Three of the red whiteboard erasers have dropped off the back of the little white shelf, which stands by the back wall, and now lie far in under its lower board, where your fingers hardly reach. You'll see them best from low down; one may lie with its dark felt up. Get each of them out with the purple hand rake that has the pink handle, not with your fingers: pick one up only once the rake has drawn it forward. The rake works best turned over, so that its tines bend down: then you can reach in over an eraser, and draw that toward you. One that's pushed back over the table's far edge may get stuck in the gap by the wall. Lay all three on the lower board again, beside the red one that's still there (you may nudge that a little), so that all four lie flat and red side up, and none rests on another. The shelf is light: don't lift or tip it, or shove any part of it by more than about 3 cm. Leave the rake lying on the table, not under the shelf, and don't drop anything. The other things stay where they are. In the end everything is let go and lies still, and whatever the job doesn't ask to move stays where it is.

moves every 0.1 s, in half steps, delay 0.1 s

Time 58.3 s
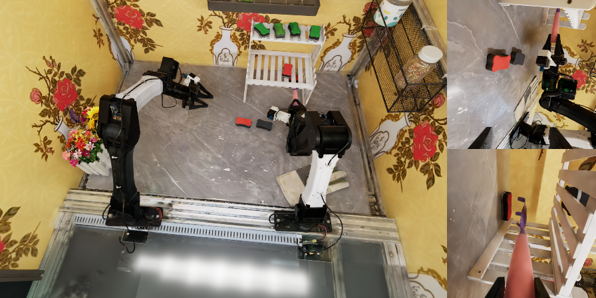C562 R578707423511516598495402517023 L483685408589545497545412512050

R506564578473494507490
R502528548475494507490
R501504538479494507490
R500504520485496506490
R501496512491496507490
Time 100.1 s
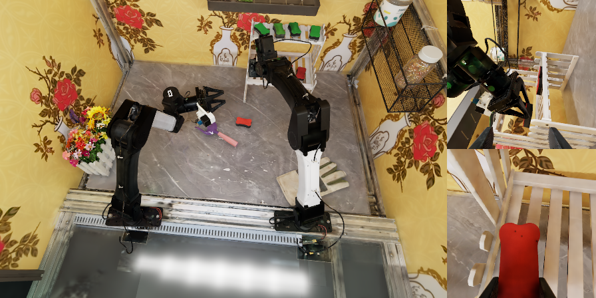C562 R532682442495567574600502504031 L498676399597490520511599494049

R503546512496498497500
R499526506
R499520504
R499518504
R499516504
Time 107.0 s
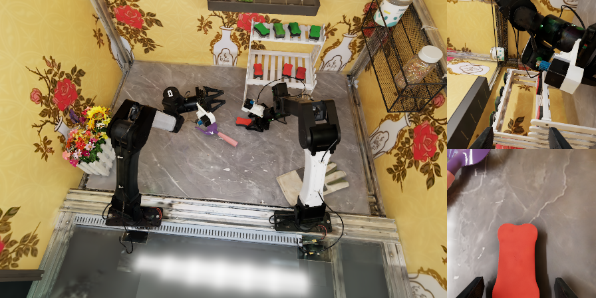C562 R525720400428568515521500598059 L498676399597490520511599494049

R500506498
R500504498
hold
hold
hold
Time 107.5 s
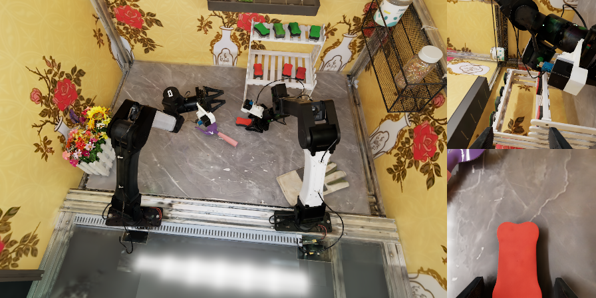C562 R525721399429569515522501598059 L498676399597490520511599494049

hold
R500498500500500500468
R500498500500500500468
R500498500500500500483
hold
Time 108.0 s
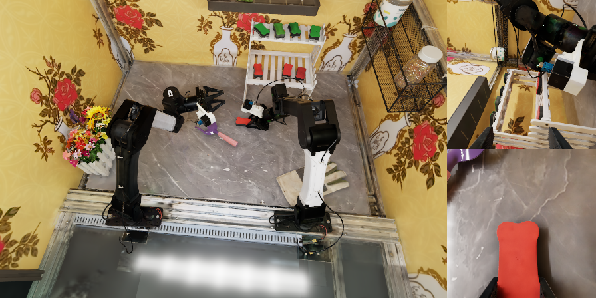C562 R525721399429569515522501598030 L498676399597490520511599494049

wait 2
R507478493489508495500
R515458488481514492500
R524416501484532488500
R533374520492546483500
R543336537502564482500
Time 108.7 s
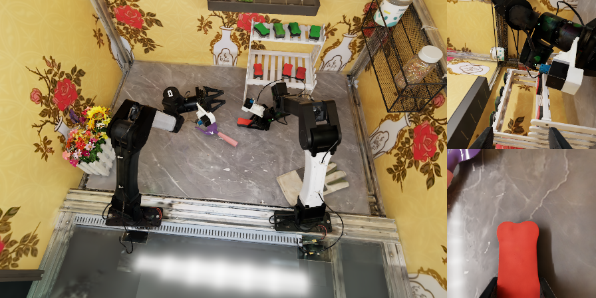C562 R528716397435574516533509594030 L498676399597490520511599494049

R548318548508576483500
R556326550511588489500
R563340551511596493500
R568364558512600499500
R571376568515602504500
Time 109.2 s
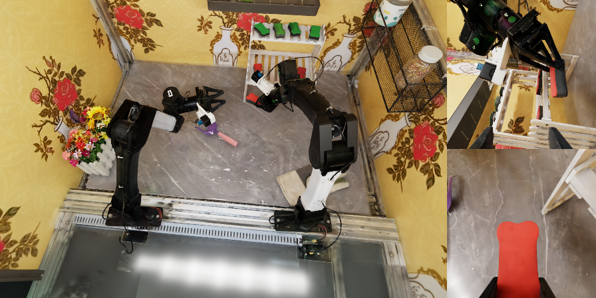C562 R535686406457577547573499568030 L498676399597490520511599494050

R574394578519602508500
R574406582521604509500
R566430591524598511500
R559454602524592511500
R546494599517576508500
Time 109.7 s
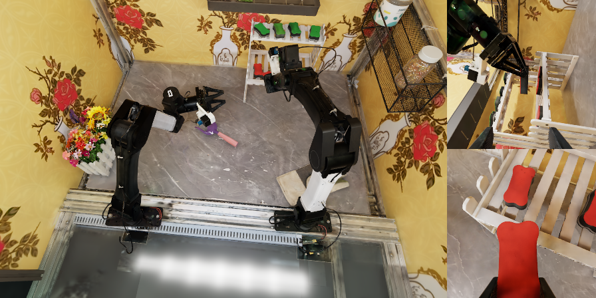C562 R543674420488572569598499517030 L498676399597490520511599494050

R539518590513564506500
R526512567510544503500
R516496550512528503500
R513476537514518500500
R509468527516512500500
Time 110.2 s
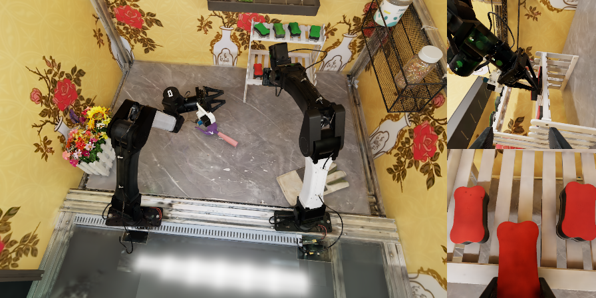C562 R546683430505573568600501492030 L498676399597490520511599494050

R507466525514508500500
R505470522514506498500
R505470522514504498500
R505470522514504498500
R504472520512504499500
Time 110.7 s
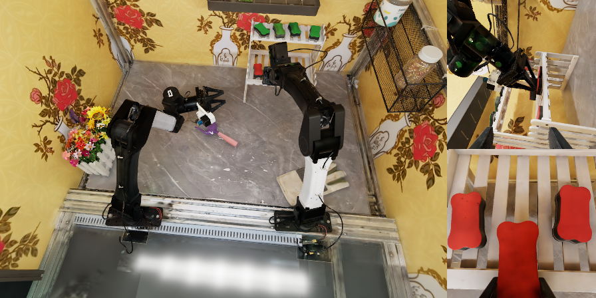C562 R547682431506572569599501490030 L498676399597490520511599494050

R502478516510502499500
R501490510
hold
R500506500
R500506498
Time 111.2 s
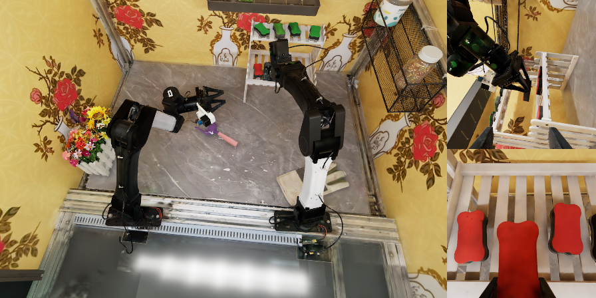C562 R547678434508568573599501489030 L498676399597490520511599494050

R500506498
R500506498
R500504498
R500504498
R500504496
R500504498
R500504498
R503512524498502502500
R504518550498506502500
R505528560500506502500
R508536549
R512540517496504502500
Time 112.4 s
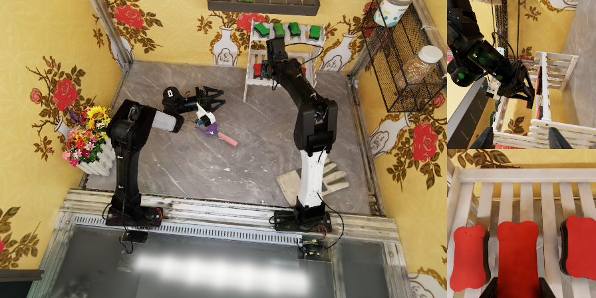C562 R545685441508569572599501489030 L498676399597490520511599494050

R512534503496504502500
R512514501
R512508499
R510502501
R510502501
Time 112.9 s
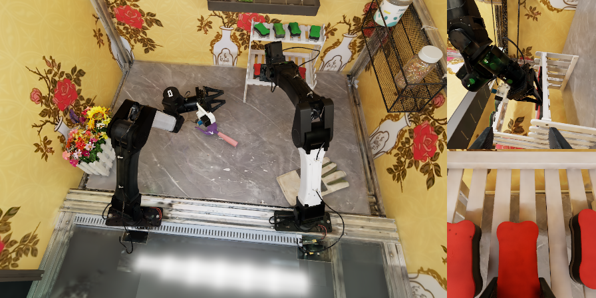C562 R546688442508570571599500488030 L498676399597490520511599494050

R510502499
R510502499
R508502499
R504498500
hold
R498496500
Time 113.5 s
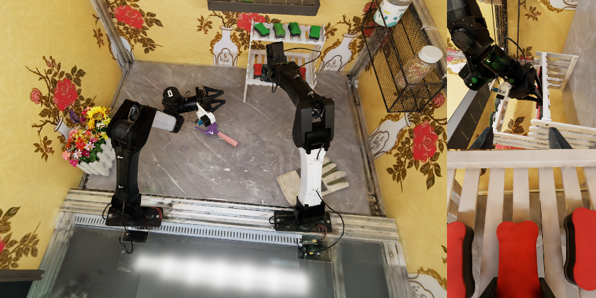C562 R547689442509570570599501486030 L498676399597490520511599494050

hold
hold
hold
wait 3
R500498500500500498521
R500498500500500500521
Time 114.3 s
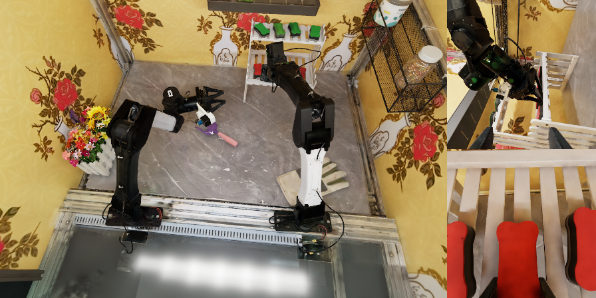C562 R547689442508571570599502487038 L498676399597490520511599494050

R500496500500500500513
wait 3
R502464498504500498500
R502430498508502497500
R500402484518502498506
R501382472528500497506
